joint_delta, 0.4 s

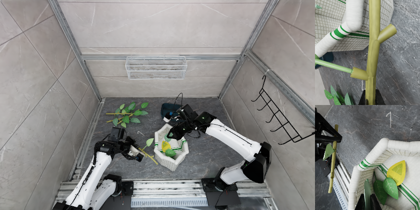R joints 42 85 80 -56 -27 5, 217 -12 230, 3 64 -77, 70 -57 -44, 8. L joints -14 52 42 -52 28 110, 190 178 155, 29 -56 -77, -66 47 -59, 9. Camera -127 77 902, 65 -3 -76, -4 -100 1

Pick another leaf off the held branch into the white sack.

R555550437530637470492 L498500497519491500491
